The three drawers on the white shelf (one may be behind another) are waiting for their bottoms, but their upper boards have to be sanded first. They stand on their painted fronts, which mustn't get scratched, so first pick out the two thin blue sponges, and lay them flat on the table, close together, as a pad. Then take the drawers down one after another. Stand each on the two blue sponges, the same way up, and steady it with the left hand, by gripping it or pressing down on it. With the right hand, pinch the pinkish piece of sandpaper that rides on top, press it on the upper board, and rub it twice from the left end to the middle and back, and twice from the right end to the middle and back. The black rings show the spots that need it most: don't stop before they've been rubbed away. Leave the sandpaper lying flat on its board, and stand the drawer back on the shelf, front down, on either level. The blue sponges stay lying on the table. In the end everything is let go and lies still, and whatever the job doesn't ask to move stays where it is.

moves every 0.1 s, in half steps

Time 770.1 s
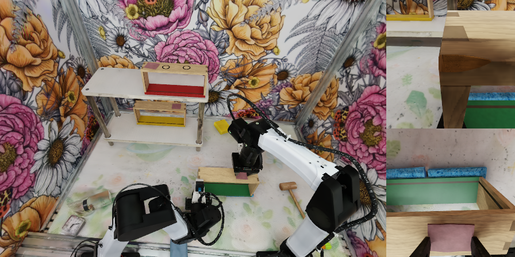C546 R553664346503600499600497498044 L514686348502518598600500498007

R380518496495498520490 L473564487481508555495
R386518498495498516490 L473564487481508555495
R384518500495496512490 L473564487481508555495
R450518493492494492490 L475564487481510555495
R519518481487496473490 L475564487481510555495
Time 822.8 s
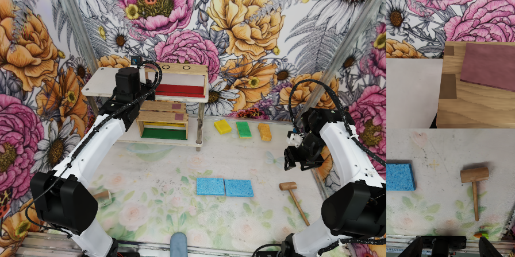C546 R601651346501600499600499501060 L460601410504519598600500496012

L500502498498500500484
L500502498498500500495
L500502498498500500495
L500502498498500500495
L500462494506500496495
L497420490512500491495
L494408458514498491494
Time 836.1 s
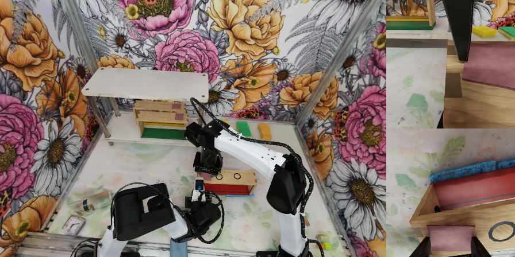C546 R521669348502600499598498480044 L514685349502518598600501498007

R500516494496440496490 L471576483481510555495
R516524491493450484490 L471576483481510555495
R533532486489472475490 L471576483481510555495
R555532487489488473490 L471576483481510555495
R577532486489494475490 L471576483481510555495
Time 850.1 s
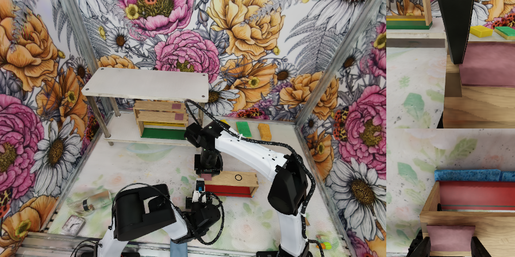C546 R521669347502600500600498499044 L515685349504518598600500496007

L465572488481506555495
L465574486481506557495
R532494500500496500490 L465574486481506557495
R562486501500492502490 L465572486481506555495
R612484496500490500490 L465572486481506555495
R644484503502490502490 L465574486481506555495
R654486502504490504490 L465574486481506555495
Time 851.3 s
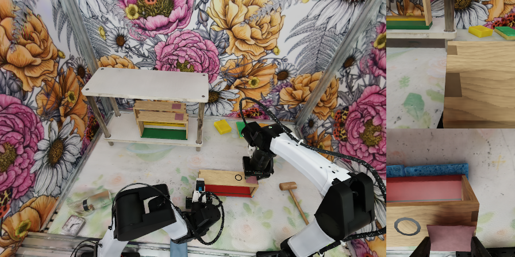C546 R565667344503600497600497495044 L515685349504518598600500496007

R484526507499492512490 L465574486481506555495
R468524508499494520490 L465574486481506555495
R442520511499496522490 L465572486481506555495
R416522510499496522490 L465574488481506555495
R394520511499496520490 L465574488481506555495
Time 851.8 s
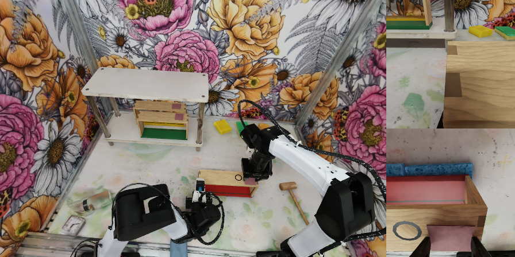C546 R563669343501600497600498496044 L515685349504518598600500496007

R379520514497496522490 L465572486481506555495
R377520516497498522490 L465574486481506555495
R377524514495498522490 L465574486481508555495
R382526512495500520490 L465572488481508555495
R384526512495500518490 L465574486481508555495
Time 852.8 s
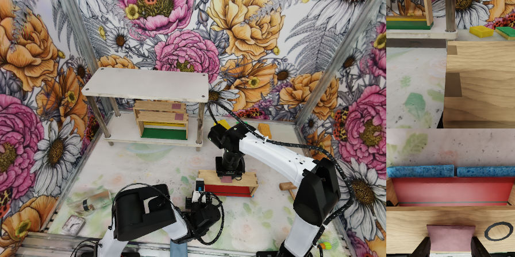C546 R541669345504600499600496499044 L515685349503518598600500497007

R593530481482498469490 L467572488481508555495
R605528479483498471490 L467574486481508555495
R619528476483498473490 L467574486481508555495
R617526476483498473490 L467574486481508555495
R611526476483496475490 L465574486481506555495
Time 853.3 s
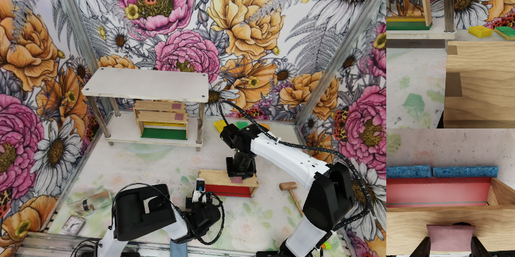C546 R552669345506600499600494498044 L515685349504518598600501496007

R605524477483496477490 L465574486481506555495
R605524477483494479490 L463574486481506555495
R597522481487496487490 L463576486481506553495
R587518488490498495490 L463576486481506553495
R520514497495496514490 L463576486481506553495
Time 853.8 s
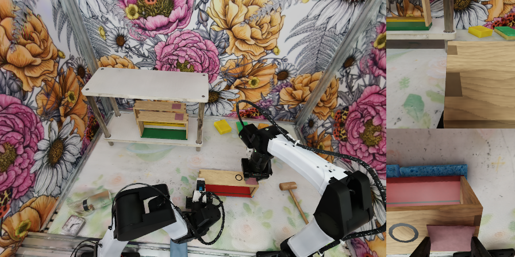C546 R566669344505600497600495496044 L515685349504518598600501496007

R456512508500496532490 L463576486481506553495
R416514510500494532490 L463576486481506553495
R396518511497496528490 L463574486481506555495
R390518510497496520490 L463574486481506555495
R388520512497498518490 L465574486481506555495
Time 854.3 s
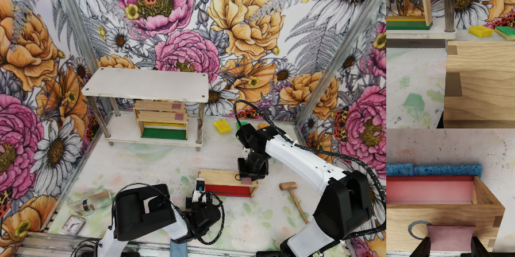C546 R559669344500600498600500497044 L515685349504518598600500496007

R386520512495498520490 L465574486481506555495
R384524512495498518490 L465574486481508555495
R386524510495500516490 L465572486481508555495
R386526510495500516490 L467574486481508555495
R392524509497498510490 L467572486481508555495
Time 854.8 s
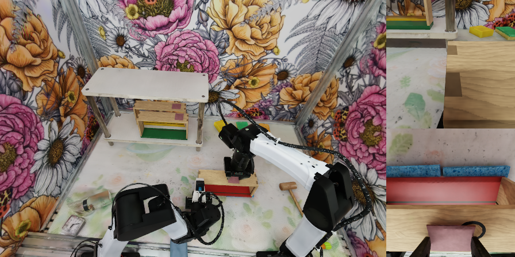C546 R546669345501600499600499498044 L515685349503518598600500496007

R396520509496498506490 L467572486481508555495
R466520500493500486490 L467574486481508555495
R535520488488500467490 L467574486481508555495
R571526484484500469490 L467572486481508555495
R593530481482498469490 L467572488481508555495
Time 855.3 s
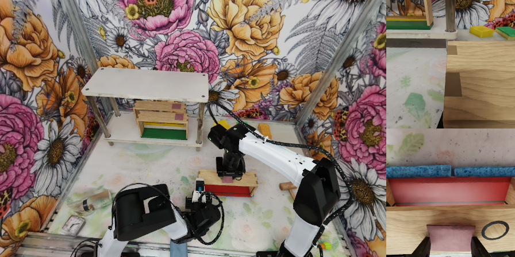C546 R542669345506600499600494499044 L515685349503518598600500497007

R603528479483498473490 L467574488481508555495
R617528476483500473490 L467574486481508555495
R617526476483498475490 L467574486481508555495
R609524476483496477490 L465574486481506555495
R605524477483494479490 L465574486481506555495
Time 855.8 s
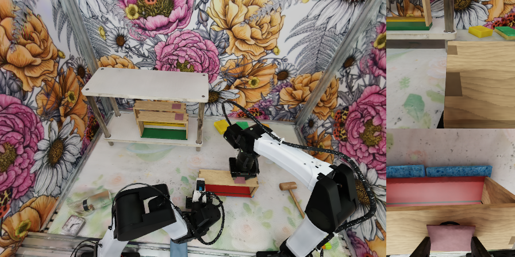C546 R555669345506600498600494498044 L515685349504518598600501496007

R601524479483494481490 L465574486481506553495
R593522483487496487490 L463576486481506553495
R587518488490498493490 L463576486481506553495
R538504498498496502490 L463576486481506553495
R492494508505496512490 L463576486481506553495
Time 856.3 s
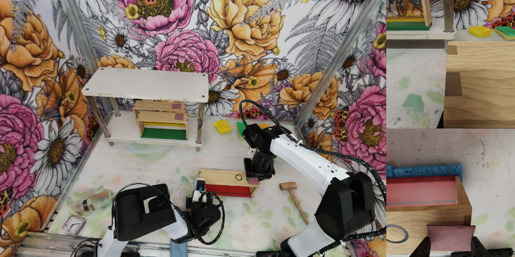C546 R568669344506600497600494496044 L515685349504518598600501496007

R474494509505494510490 L463576486481506553495
R474494509505494510490 L463574486481506555495
R479494511505494510490 L463576486481506555495
R481494511504496508490 L463574486481506555495
R483494511504496508490 L463574486481506555495
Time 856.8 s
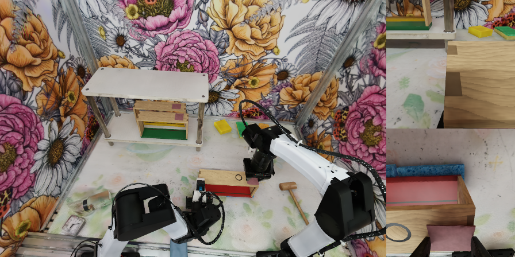C546 R567669344504600497600495496044 L515685349504518598600501496007

R483494511506496508490 L463574486481506555495
R485494511506496506490 L463574486481506555495
R489494511504496506490 L463574486481506555495
R494494506 L463574486481506555495
R498496504 L463574486481506555495
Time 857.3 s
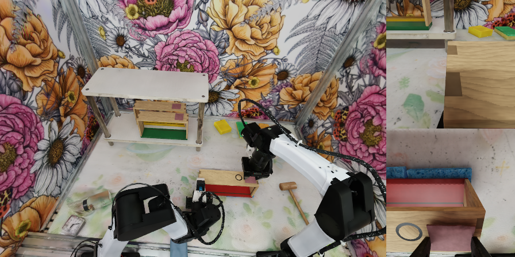C546 R564668345501600499600499498044 L515685349504518598600501496007

L463574486481506555495
L463574486481506555495
L463574486481506555495
R504510498498500498490 L463574486481506555495
R504520494496500498490 L463574486481506555495
R492524492494500506490 L463574486481506555495
R482528491493500514490 L463574486481506555495
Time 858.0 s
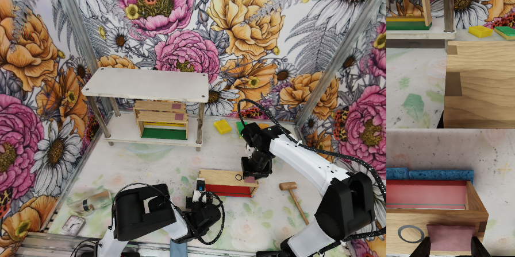C546 R564669346500600500600500499044 L515685349504518598600501496007

R451532490491502516490 L463574486481506555495
R421536490489502519490 L463574486481506555495
R399536491489502519490 L463574486481506555495
R380534496489502521490 L463574486481506555495
R380536500489504521490 L465574486481506555495
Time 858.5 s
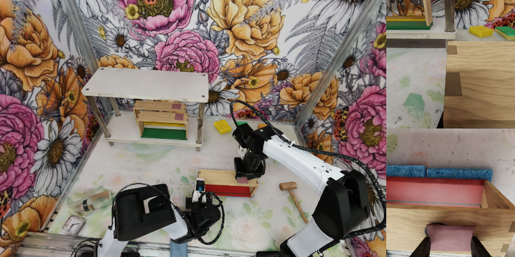C546 R557669345498600500600502501044 L515685349504518598600500496007

R386538500489504517490 L465574486481508555495
R392542499489504515490 L467574486481508555495
R390544498489504513490 L469574486481508555495
R400538499490504506490 L469572486481508555495
R412530498492504498490 L469572486481508555495
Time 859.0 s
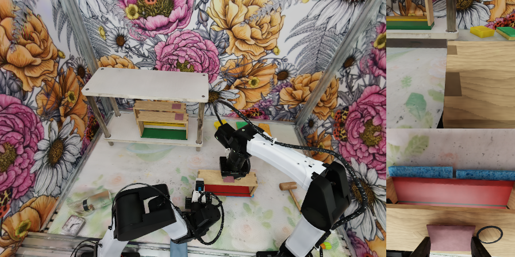C546 R541669346498600501600502502044 L514685349503517598600500497007

R484530491489506479490 L469572488481508555495
R551532479484508459490 L469572488481508555495
R601538473480508455490 L469574488481508555495
R632544463475506449490 L469574486481510555495
R642544461476504453490 L469572486481508555495
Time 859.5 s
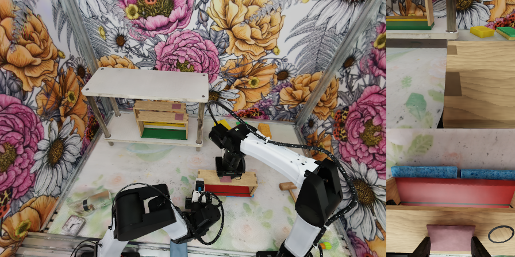C546 R542669345501600500600499501044 L514685349503517598600501497007

R652542460476504455490 L469574486481508555495
R648540462476500457490 L469574486481508555495
R642540463476498459490 L467576486481508553495
R638540461474500461490 L465576486481508553495
R632538459474498465490 L465576486481508553495
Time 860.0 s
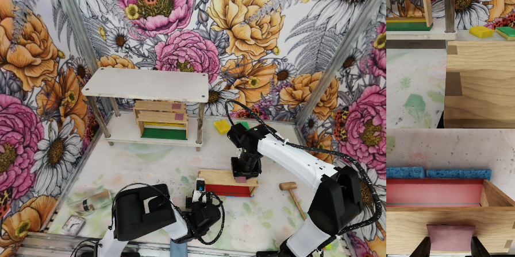C546 R556669345503600500600497500044 L515685349503517598600501496007

R613532468481500477490 L465576486481508553495
R595526477485500489490 L465576486481508553495
R533522486490500508490 L465576486481506553495
R468520496495500526490 L465576486481506553495
R422526496493498528490 L465576486481506553495
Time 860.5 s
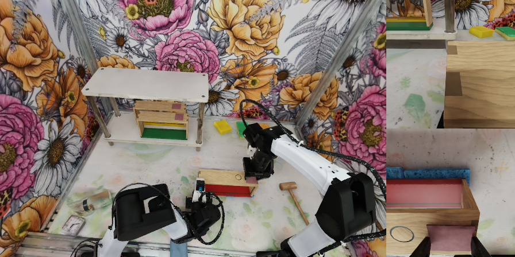C546 R565669345500600499600500498044 L515685349503517598600501496007

R400532495491500526490 L465576486481506555495
R388534494489500521490 L465574486481508555495
R384534498489502519490 L465574486481508553495
R388536502489504517490 L467574486481508553495
R392538501489506515490 L469574486481508555495
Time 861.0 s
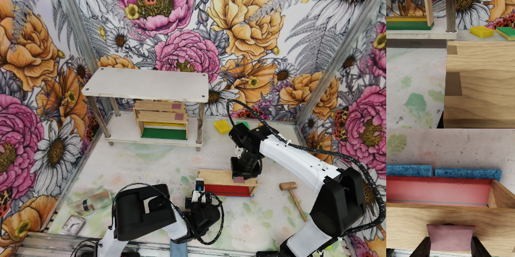C546 R553669345496600500600504501044 L514685349503517598600500497007

R394542499489504513490 L469574486481508555495
R392544497489504513490 L469574488481508555495
R404538499492504504490 L469574488481508555495
R414530498494504496490 L469574488481508555495
R484530491489506477490 L471574485481508555495
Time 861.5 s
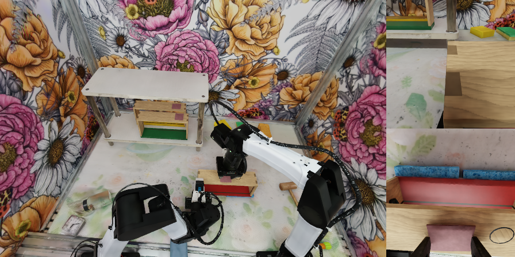C546 R539669346498600500600502502044 L514685349503517598600500497007

R553532479484508457490 L471574485481508555495
R605538473480508453490 L471574485481508555495
R632544463475506449490 L469574488481508555495
R646544463476504453490 L469574488481508555495
R654542460476504455490 L469574488481508555495
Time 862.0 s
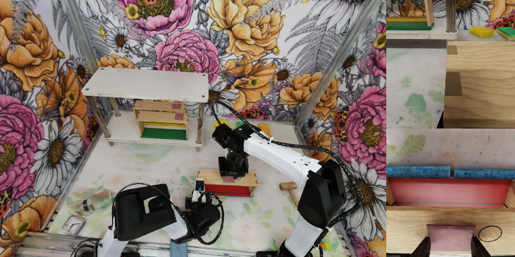C546 R545669345501600500600499500044 L514685349503517598600501497007

R650540460476500457490 L469574486481508555495
R642540461476500459490 L467576486481508553495
R636538461474500461490 L465576486481506553495
R630538459474498465490 L465576486481506553495
R613532468481500477490 L465576486481506553495
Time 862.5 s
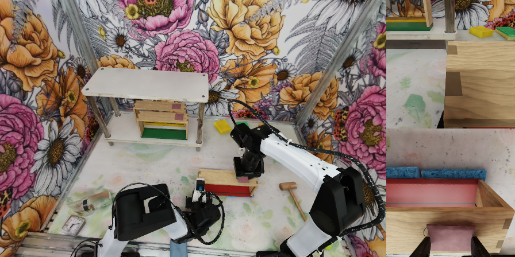C546 R559669345503600500600497500044 L515685349503517598600501496007

R599526475485502487490 L465576486481506553495
R551514485492502496490 L465576486481506553495
R502502496500498504490 L465576486481506553495
R486502497 L463576486481506553495
R486502497 L463574488481506555495
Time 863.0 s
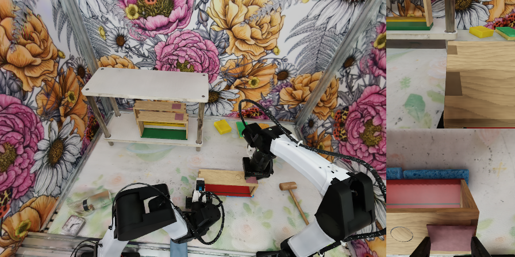C546 R565669345502600499600498498044 L515685349503517598600501496007

R494504496 L465574486481506555495
R498504496 L465574486481506555495
R498504496 L465574486481508555495
R500504496 L465574488481506555495
R500504496 L465574486481506555495
R500504496 L465574486481508555495
R500504496 L465574486481508555495
R500504496 L465574486481506555495
R502504496 L465574486481508555495
R502504496 L465574486481508555495
R502502498 L465574486481508555495
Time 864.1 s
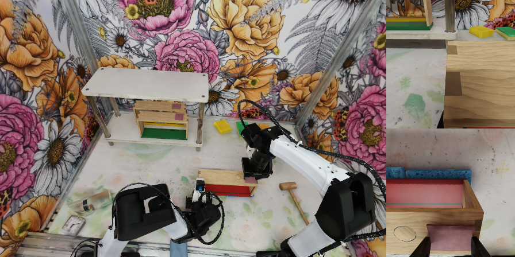C546 R565669345501600500600499499044 L515685349503517598600501496007

L465574486481508555495
R502502498 L465574486481508555495
L465574486481508555495
L467574484481508555495
L467574484481508555495
L465574486481508555495
L465574486481506555495
L465574486481508555495
L465574486481508555495
L465574486481506555495
L465574486481508555495
L465574486481508555495
R500504498498502502490 L465574486481506555495
R496506500496502502490 L465574486481508555495
R486512499495502510490 L465574486481508555495
R474516499495502518490 L465574486481508555495
R438524499491502522490 L467574486481508555495
R402534499489500527490 L465574486481508555495
R380532502489500527490 L465574486481508553495
R358532503491496528490 L467574486481508553495
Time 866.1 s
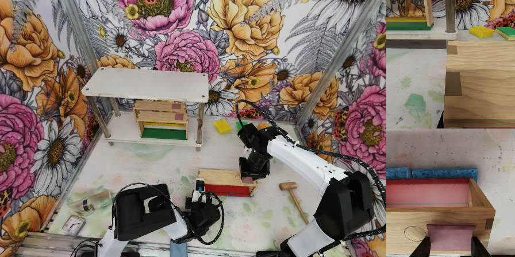C546 R561669345501600500600499496044 L514685349503517598600500497007

R354532505491496528490 L469574486481508555495
R348534506492494532490 L473574485479510555495
R338538504492492534490 L475572485479510555495
R336540504492492534490 L475572487479510555495
R366532507493496520490 L477572487479512555495
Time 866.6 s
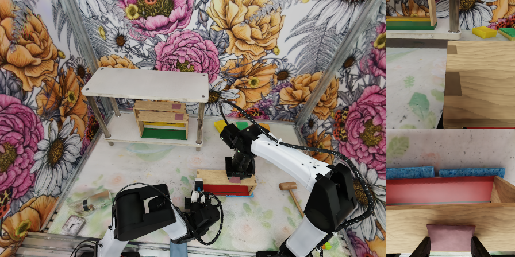C546 R548669345503600500600497497044 L513685349501517599600500499007

R384522508495498510490 L477572487479512555495
R450524499492498492490 L477572487479512555495
R517526489487498475490 L479572487479512555495
R575536476480500465490 L479572487479512555495
R611544468474498459490 L479572487479512555495
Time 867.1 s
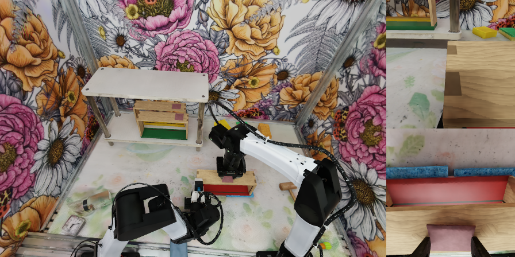C546 R542669345504600500600496498044 L513685349501517599600500499007

R626542466474498459490 L479572487479512555495
R640540465474498459490 L477574487479512555495
R648536464476498457490 L475574485479512553495
R650536464476498455490 L473576485479510553495
R654536466476500455490 L467576486481508553495
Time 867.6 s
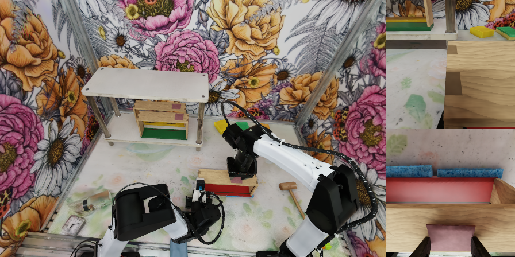C546 R552669345501600500600499499044 L515685349503517598600501497007

R646536467474498459490 L467576486481508553495
R621528476481498473490 L465576486481508553495
R601520487489498487490 L467576486481508553495
R544518494492500502490 L465576486481508553495
R480512503497498520490 L465576484481508553495
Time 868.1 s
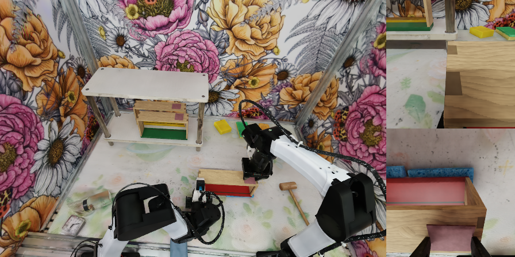C546 R564669345499600499600501497044 L515685349503517598600501497007

R428522504495496524490 L465576484481508553495
R396530505491496528490 L465576484481508553495
R378530504491496526490 L465576486481508553495
R364530507491496528490 L465576486481508553495
R358532507491496528490 L467574486481508553495
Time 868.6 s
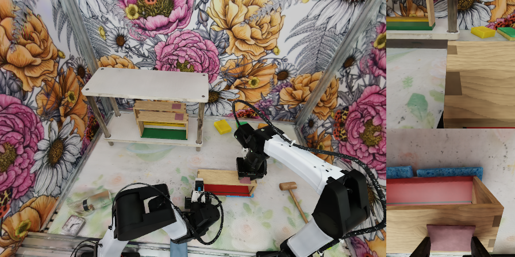C546 R559669345501600499600499496044 L514685349502517599600500497007

R352534507492496530490 L473574487479508555495
R340538506494492532490 L477572487479510555495
R334540506494490534490 L477572487479512555495
R366530507495494520490 L479572487479512555495
R500500500500500500490 L479572487479512555495
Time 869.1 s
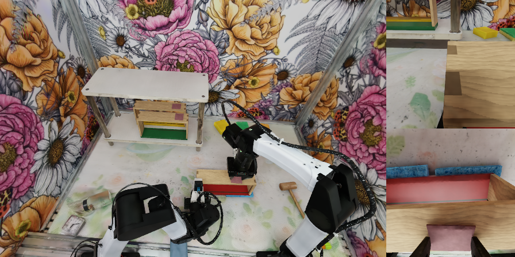C546 R551669345501600499600499496044 L513685349501517599600500499007

R500500500500500500490 L481574487479512555495
R518500497 L481574487479512555495
R506500502 L479574487479512555495
L479574487479512555495
R502496500498494500490 L479574487479512555495
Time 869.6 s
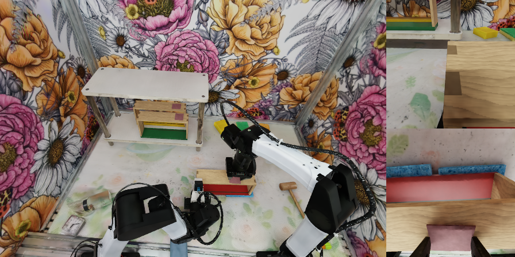C546 R549669345501600499600499496044 L513685349501517599600501499007

R502494500498490498490 L479574487479512555495
R502492500498492498490 L479574487479512555495
R500492502498494500490 L479574487479512555495
R500492502 L479574487479512555495
R500492504 L479574487479512555495
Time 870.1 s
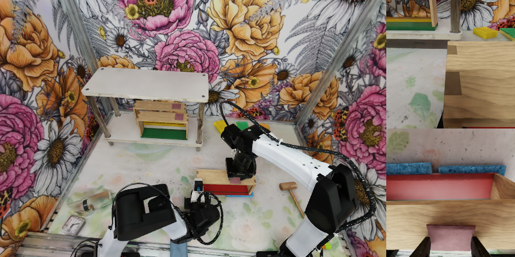C546 R549669344501600499600499499044 L513685349501517599600501499007

R500492504 L479574487479512555495
R500492504 L479574487479512555495
R498494506 L479574487479512555495
R496496508 L479574487479512555495
R496500506 L479574487479512555495
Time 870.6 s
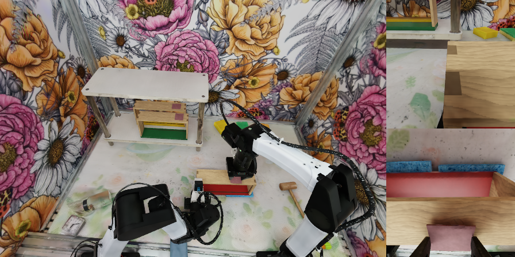C546 R550668344501600498600499500044 L513685349501517599600501499007

R496500506 L479574487479512555495
R498500504 L479574487479512555495
R498500504 L479574487479512555495
L479574487479512555495
L479574487479512555495
R514494503502496500490 L479574487479512555495
R528488507502492500490 L479574487479512555495
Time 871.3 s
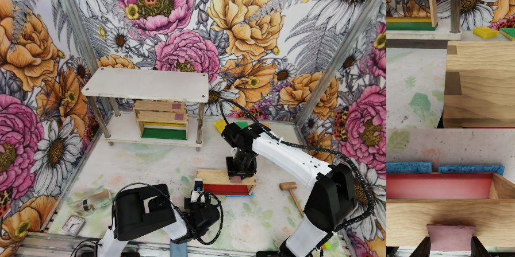C546 R550668345501600498600499501044 L513685349501517599600501499007

R549488512504492500490 L479574487479512555495
R561488511506492500490 L479574487479512555495
R560494505506494500490 L479574487479512555495
R554504499506496500490 L479574487479512555495
R534516494502496498490 L479574487479512555495
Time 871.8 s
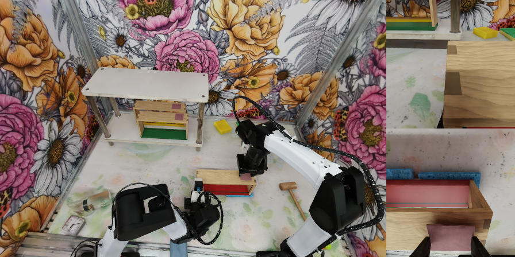C546 R561668348500600498600500501044 L513685349501517599600501499007

R518524491498496498490 L479574487479512555495
R494522492498496506490 L479574487479512555495
R482520491497498514490 L479574487479512555495
R447526491495500518490 L479574487479512555495
R415534488491500520490 L479574487479512553495
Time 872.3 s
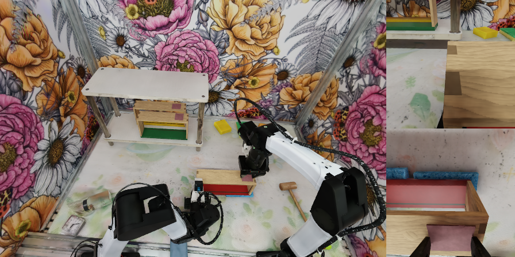C546 R562669347500600498600500501044 L513685349501517599600501499007

R393534491491500522490 L479574487479512553495
R371534492491496524490 L479574487479512553495
R365534491491496524490 L479574487479512555495
R359536491491496526490 L479574487479512555495
R363538491491498522490 L481572487479512555495
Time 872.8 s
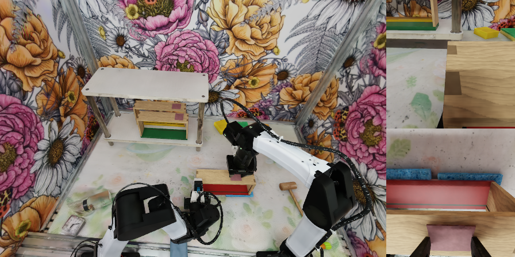C546 R549669348500600499600500503044 L513685349500517599600501500007

R373540490491502520490 L481574487479514555495
R387532492495502512490 L481572487479514555495
R398524493496502506490 L481574487479514555495
R461526486493502486490 L481572487479514555495
R535526478488504467490 L483572487477514555495
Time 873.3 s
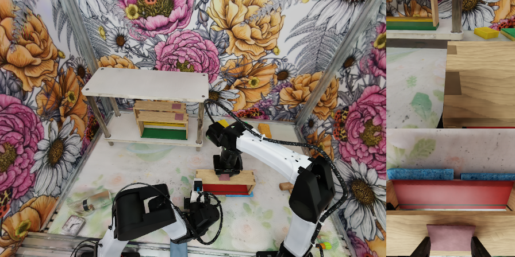C546 R539669347504600499600496503044 L512685349500516599600500500007

R581536472484504463490 L483572487477514555495
R614544464478502457490 L481572487479514555495
R628542461478500459490 L483572487479514555495
R642540461478500459490 L481574487477514555495
R650538462478500457490 L481574487477512553495
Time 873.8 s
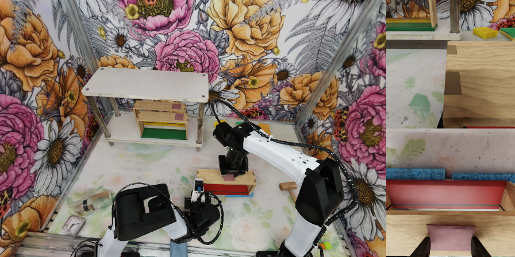C546 R545669347502600499600499502044 L513685349501517599600501499007

R650538462478498457490 L477576487479512553495
R646536461478498459490 L475576485479512553495
R640536461478496461490 L473576485479512553495
R621528468485498473490 L473576485479510553495
R601520477489498485490 L473576485479510553495
